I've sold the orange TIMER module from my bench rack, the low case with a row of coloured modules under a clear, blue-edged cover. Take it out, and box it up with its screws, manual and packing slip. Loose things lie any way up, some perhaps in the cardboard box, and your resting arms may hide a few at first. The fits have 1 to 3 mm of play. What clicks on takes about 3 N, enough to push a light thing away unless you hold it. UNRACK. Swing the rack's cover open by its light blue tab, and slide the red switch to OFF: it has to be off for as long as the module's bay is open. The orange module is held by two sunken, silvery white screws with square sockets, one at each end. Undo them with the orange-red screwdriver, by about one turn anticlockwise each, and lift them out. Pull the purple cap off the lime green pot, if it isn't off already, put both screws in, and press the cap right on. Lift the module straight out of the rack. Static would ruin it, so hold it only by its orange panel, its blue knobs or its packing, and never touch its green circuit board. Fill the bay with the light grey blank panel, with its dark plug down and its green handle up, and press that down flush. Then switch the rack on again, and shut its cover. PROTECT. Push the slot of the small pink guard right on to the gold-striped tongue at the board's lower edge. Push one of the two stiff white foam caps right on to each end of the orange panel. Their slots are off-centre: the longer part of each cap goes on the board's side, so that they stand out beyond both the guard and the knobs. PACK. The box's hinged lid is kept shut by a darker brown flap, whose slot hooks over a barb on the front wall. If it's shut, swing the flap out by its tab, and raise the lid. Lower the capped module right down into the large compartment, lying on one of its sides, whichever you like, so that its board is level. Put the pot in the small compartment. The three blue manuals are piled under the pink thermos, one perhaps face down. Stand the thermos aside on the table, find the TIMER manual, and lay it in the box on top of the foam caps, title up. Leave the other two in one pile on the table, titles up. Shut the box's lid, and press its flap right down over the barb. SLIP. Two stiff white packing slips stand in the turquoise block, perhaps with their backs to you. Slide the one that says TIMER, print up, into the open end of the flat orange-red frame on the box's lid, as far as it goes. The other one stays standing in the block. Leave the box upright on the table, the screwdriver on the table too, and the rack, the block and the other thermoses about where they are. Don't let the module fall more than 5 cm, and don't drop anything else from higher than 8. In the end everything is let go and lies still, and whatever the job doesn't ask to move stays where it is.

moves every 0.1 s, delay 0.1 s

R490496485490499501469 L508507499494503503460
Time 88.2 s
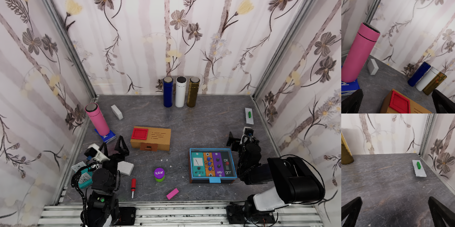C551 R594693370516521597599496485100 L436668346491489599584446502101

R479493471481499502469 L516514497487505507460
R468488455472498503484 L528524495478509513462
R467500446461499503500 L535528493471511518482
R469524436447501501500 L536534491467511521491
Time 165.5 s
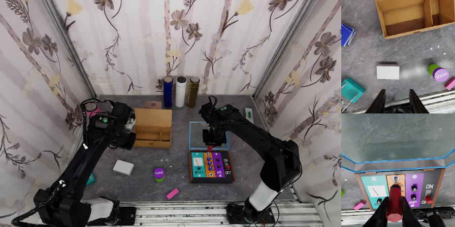C551 R549687347501600499600499494020 L454671341507597524597500475035

R499500499
R498500498
R498500498
hold
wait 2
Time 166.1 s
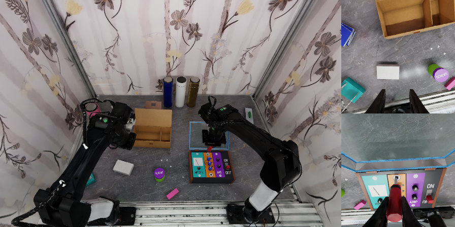C551 R549687347501600499600499494020 L454671341507597524597500475035

hold
R501501500
R501502500
R500504500
R500504501
R500505500
R500507500
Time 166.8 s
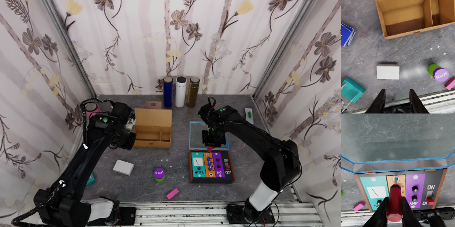C551 R549688347501600499600499494020 L454671341507597524597500475035

R500505500
R499504500
R500500500
hold
R500499500
R500498500
hold
R500498500500493500490
R500498500500485500490
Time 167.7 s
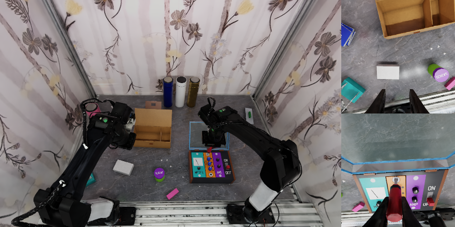C551 R549689347501600499600498494020 L454671341507597524597500475035

R500498500500470500490
R500498501500457501490
R500497501499448501490
R500497501499443501490
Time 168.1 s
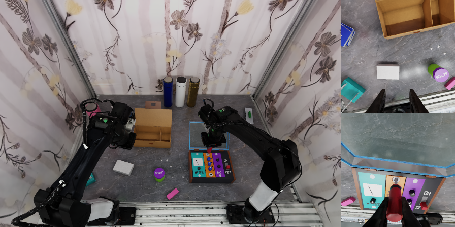C551 R549689347501600499597499526020 L454671341507597524597500475035

R500497501500441500490
R499497503500440500490
R499497503500439500490
R500497504501439500490
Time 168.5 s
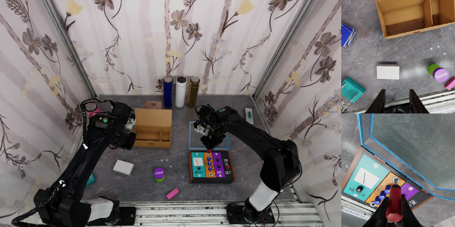C551 R548689346500600499569501572020 L454671341507597524597500475035

R500497505501439500490
R500497505501439500490
R500497505501438500490
R499497505501438500490
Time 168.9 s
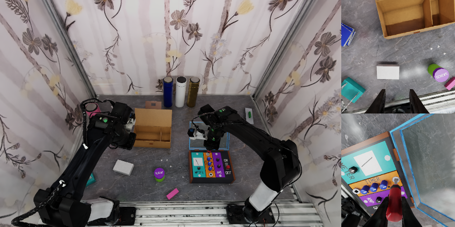C551 R548689345499600498526502597020 L454671341507597524597500475035

R499497505501438500490
R499497505502439500490
R499497505502439500490
R499497506502439500490
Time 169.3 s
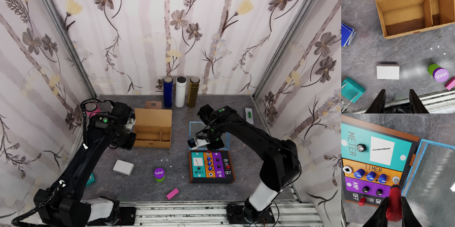C551 R549689345500600497470503595020 L454671341507597524597500475035

R499497507502448500490
R499497507502457500490
R499497508502471500490
R499497508503482500490
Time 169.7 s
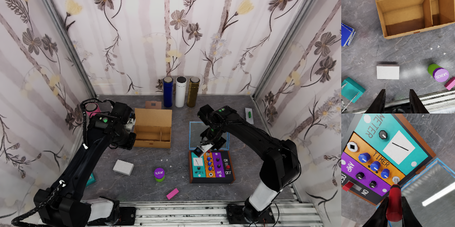C551 R549689344500600496430503571020 L454671341507597524597500475035

R499494508503497500490
R499491509503508500490
R499487508503510500490
R499483509503508500490
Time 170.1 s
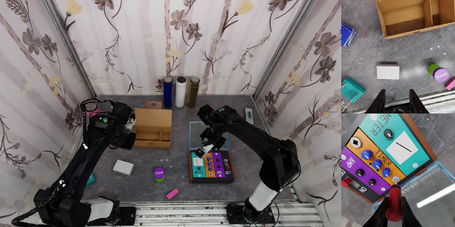C551 R549688345500600496428503569020 L454671341507597524597500475035

R500485508503525500490
R500489507503542500490
R501495502500559501490
R501496500500569501490
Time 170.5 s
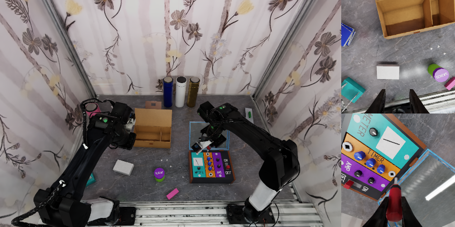C551 R549685347501600500446500584020 L454671341507597524597500475035

R501497500500575501490
R501497499500577501490
R502497499500579501490
R502498498500579502490
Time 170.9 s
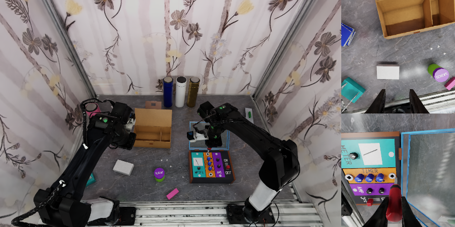C551 R548685347501600500512499599020 L454671341507597524597500475035

R502498498500580502490
R502499497500580502490
R501497498500581502490
R501497498500581502490
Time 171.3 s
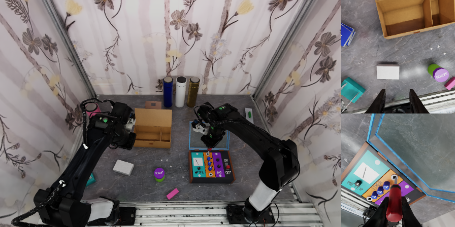C551 R548686347503600499583498556020 L454671341507597524597500475035

R501496498501581502490
R501497497501581502490
R500497497501580502490
R499496497501580502490
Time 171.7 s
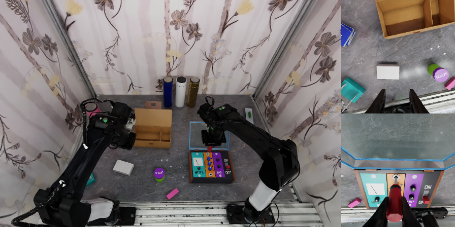C551 R549687347503600498600497493020 L454671341507597524597500475035

R498494498502569502490
R499494498502558502490
R499494499502538503490
R499494499501522503490
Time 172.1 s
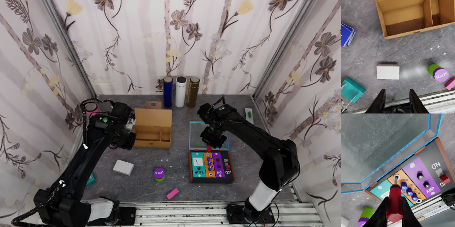C551 R549687347503600498572497431020 L454671341507597524597500475035

R499494499501511503490
R499494499501506502490
R499494499501503503490
R499494499501502503490
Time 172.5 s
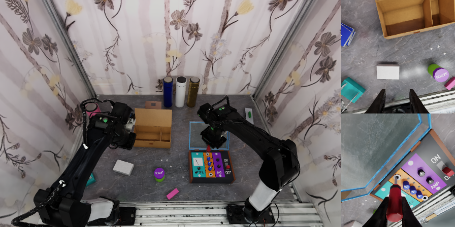C551 R549687347503600498566497425020 L454671341507597524597500475035

R499494499
R499495499
R500496499
R501498500
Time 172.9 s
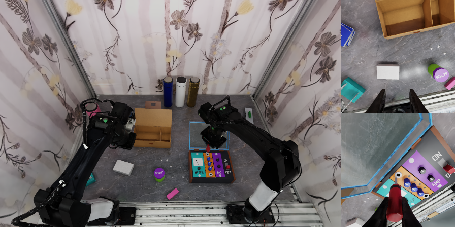C551 R548686347500600499565499424020 L454671341507597524597500475035

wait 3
R504501500
R507503500500501499490
R507503499
R505502500
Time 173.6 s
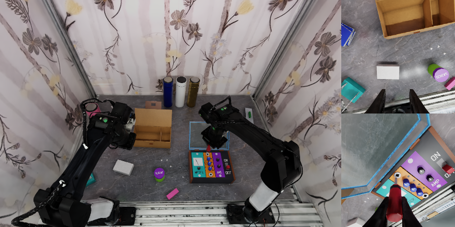C551 R549686346500600498564498424020 L454671341507597524597500475035

R502500501
hold
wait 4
R501502501
R501503501
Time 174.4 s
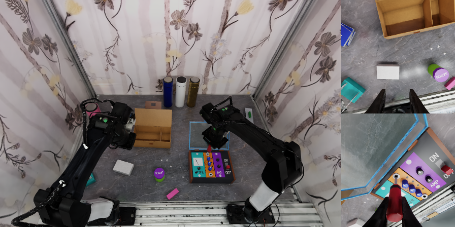C551 R550686346500600498564499423020 L454671341507597524597500475035

R501504501
R501504501
R501506501
R501508501
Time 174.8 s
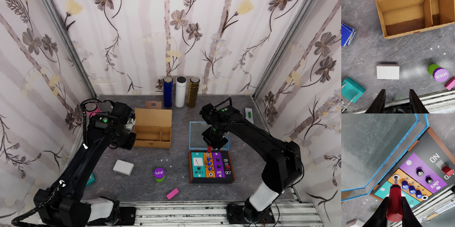C551 R550687346500600498564499424020 L454671341507597524597500475035

R500508501
R499507501
R499508501
R500508500
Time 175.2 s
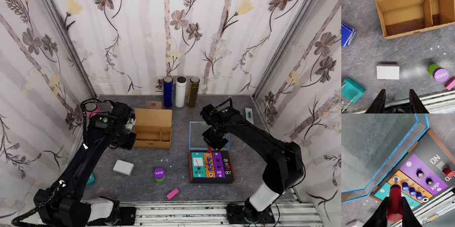C551 R550688346500600499564500423020 L454671341507597524597500475035

R500500500500500500490
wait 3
R499501501
R499502501
R499504501
R499506500499500499490
R499507500
R499507500
R499507500
R499507500
R499507500
R499507500
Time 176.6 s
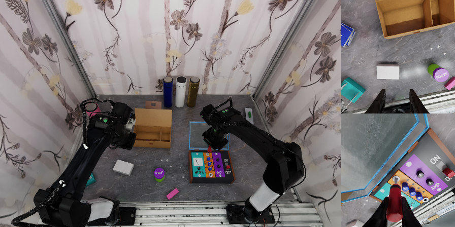C551 R550688346500600500564500423020 L454671341507597524597500475035

R499505500
R499503500
R499503501
R500503501
R500503501498492499490
R500502501498483499490
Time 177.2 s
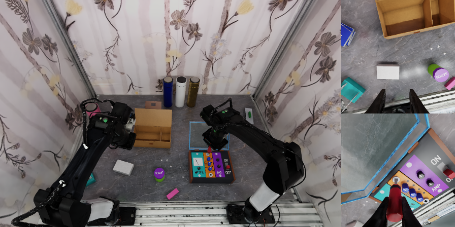C551 R550689346500600500565500424020 L454671341507597524597500475035

R500501501498467499490
R500500501498454499490
R499500502498444499490
R499499502499440499490
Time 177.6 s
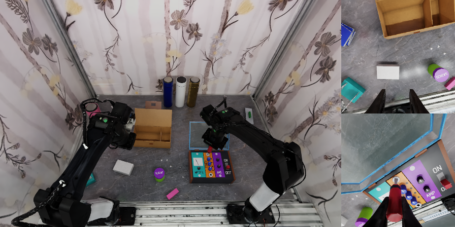C551 R550689347500600500584500446020 L454671341507597524597500475035

R500499502499437499490
R500499503499436499490
R500499503499436499490
R501499503499436499490
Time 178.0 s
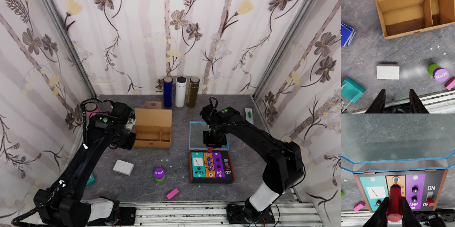C551 R549689346499600500600501501020 L454671341507597524597500475035

R501499503499436498490
R502499503499436498490
R502499504500435498490
R502500504500435498490
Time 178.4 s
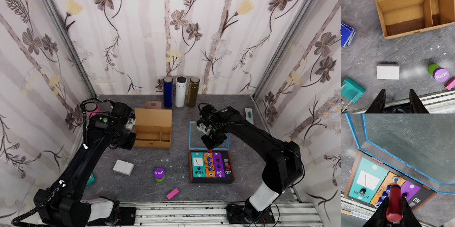C551 R549688346498600500581502558020 L454671341507597524597500475035

R502500504500435498490
R503500504500436497490
R503500504501436497490
R503500504501436497490
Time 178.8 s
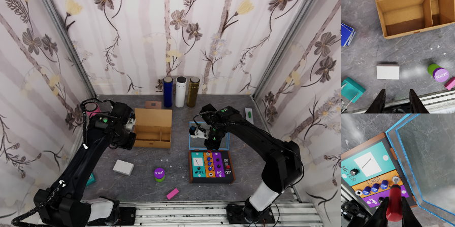C551 R549688345497600498526502596020 L454671341507597524597500475035

R503500505501435497490
R503500505501435497490
R503500505502435497490
R502500506502435498490
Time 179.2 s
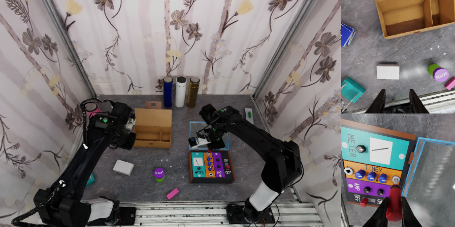C551 R549688345497600497466502594020 L454671341507597524597500475035

R502500506502444498490
R502500507502453498490
R501500507502469498490
R501500508502481498490
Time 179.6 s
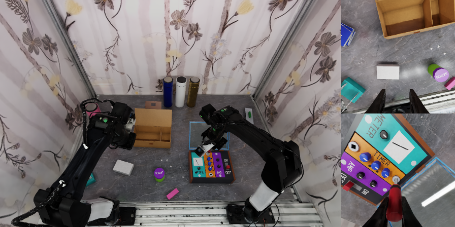C551 R550688344498600497430501571020 L454671341507597524597500475035

R501497508502497498490
R502493508502508498490
R502489508502510498490
R502484508502509498490
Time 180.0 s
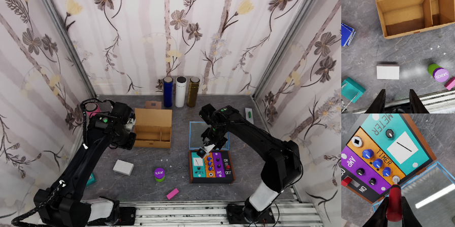C551 R550688345498600496426501567020 L454671341507597524597500475035

R502485508503526498490
R503488507503544498490
R503493504501561499490
R502495501500570501490
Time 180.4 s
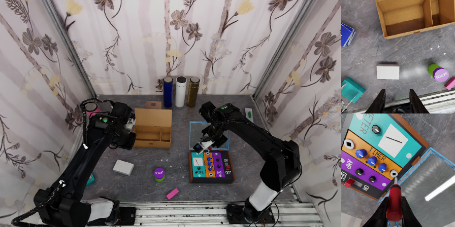C551 R550685347501600500451500587020 L454671341507597524597500475035

R501495500500575501490
R501496499500578502490
R500496499500580502490
R500496498499581502490
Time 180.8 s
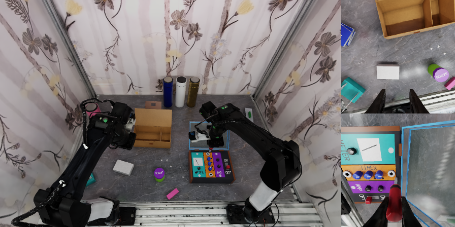C551 R550685347502600501520499598020 L454671341507597524597500475035

R501497497499581502490
R501497497499581502490
R500497496500581502490
R500498495499581502490
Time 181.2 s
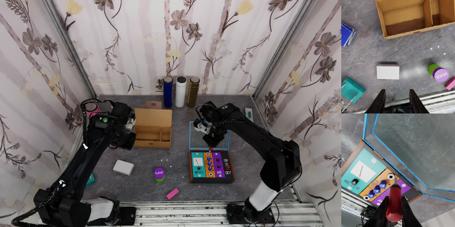C551 R550685348502600501576498564020 L454671341507597524597500475035

R499498495500581502490
R499496495500581502490
R498496495500581503490
R497495495500581503490
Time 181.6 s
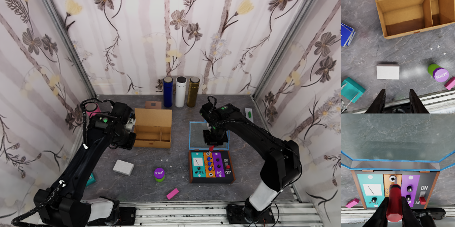C551 R551686347503600499599497484020 L454671341507597524597500475035

R497495495500569503490
R497496495500558503490
R497496496500538503490
R497496496500523503490
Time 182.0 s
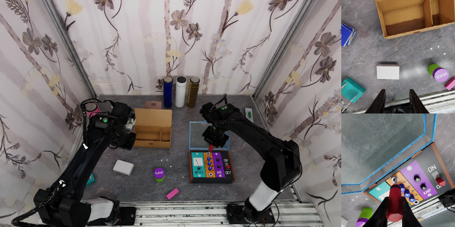C551 R551686347503600498576496435020 L454671341507597524597500475035

R496496497500512503490
R496496497500507503490
R496496497500504503490
R496496497500503503490
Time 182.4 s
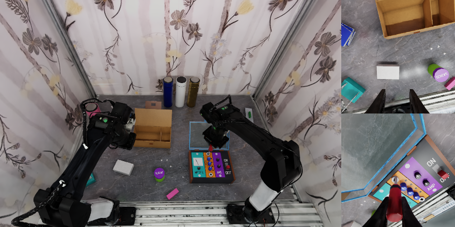C551 R551686347503600498567496426020 L454671341507597524597500475035

R497496497
R498496498
R499496499
R500496499
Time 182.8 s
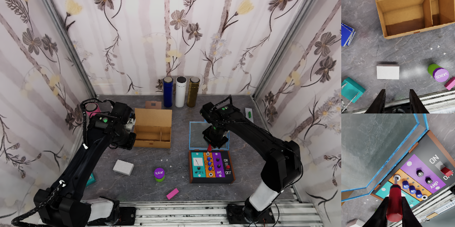C551 R550686347500600498565499424020 L454671341507597524597500475035

R501497499
R502497500
R502498500
hold
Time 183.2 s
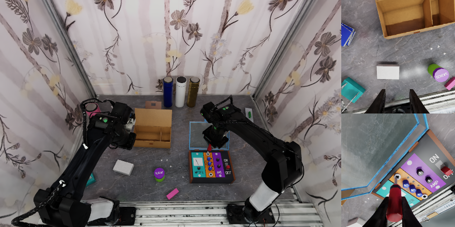C551 R550686347499600499565499424020 L454671341507597524597500475035

hold
hold
hold
hold
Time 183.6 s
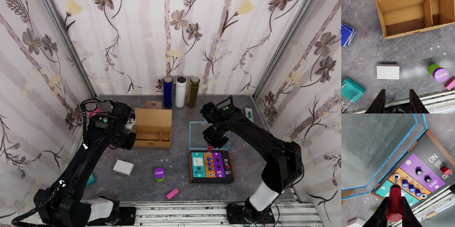C551 R550686347500600498565499424020 L454671341507597524597500475035

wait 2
R500500501
R500501501
R500503500
R500504500
R500506500
R501507500
R501510499
R501512499
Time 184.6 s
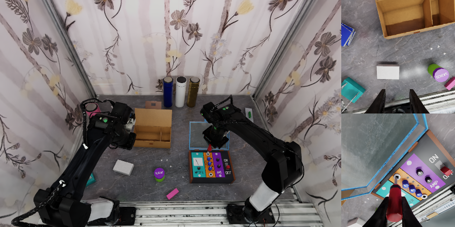C551 R550686347500600499565499424020 L454671341507597524597500475035

R501511499
R501510500
R501509500
R501508499
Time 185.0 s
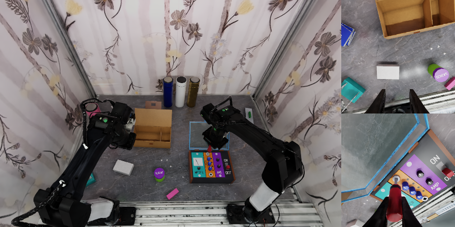C551 R550688347500600499565499424020 L454671341507597524597500475035

R501507499
R501506499
R501506499
R501506498
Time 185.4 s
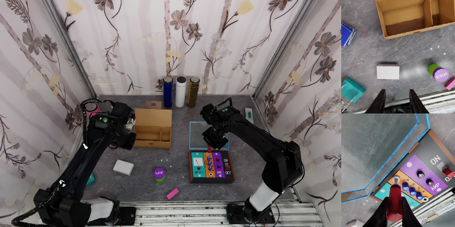C551 R550688347500600499565499424020 L454671341507597524597500475035

R501506499
R501505499
R501505499
R500500500500500500490
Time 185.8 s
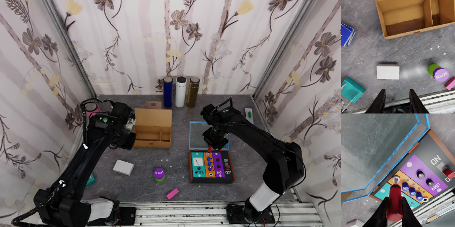C551 R550688347499600500565500424020 L454671341507597524597500475035

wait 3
R500500500500492500490
R500500500499485499490
R501500500499470499490
R501499500499458498490
R500499501499448499490
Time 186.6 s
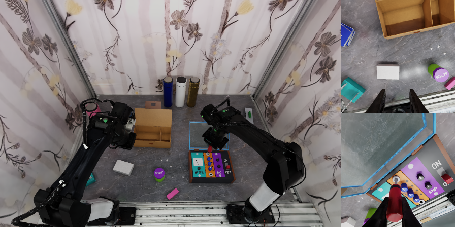C551 R550688347499600500576500436020 L454671341507597524597500475035

R500499502499443499490
R501499502499441498490
R501499502499440498490
R500499502499440498490
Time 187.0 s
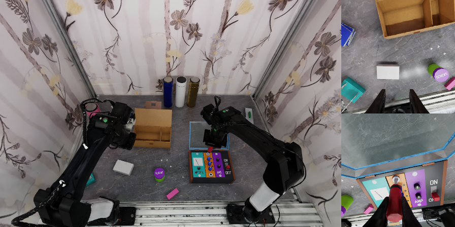C551 R550688346499600500599502490020 L454671341507597524597500475035

R501499502499440498490
R501499502499448498490
R501499502499457498490
R501500502499472498490
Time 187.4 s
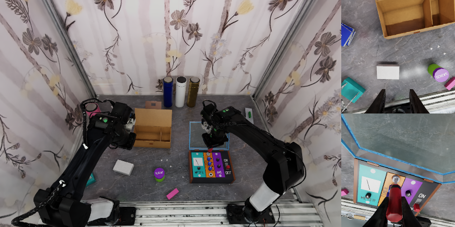C551 R549688346498600501593502535020 L454671341507597524597500475035

R502500502499483497490
R502496502499498497490
R502492502499509498490
R502485502499510498490
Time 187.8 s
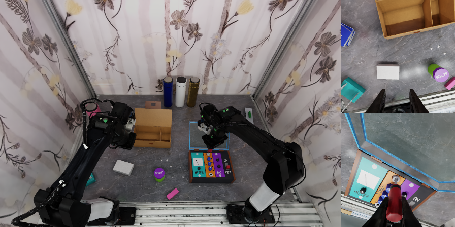C551 R549687346498600500587501549020 L454671341507597524597500475035

R502478501499508498490
R501478501499506498490
R500482500499504499490
R499490499498503500490
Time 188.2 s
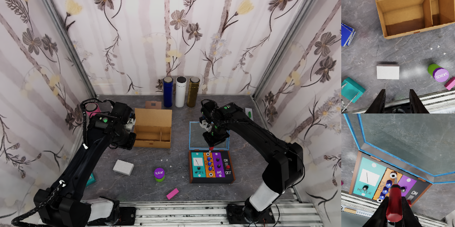C551 R550682347501600501590499544020 L454671341507597524597500475035

R499494499498502500490
R497495501
R496495502
R496495503
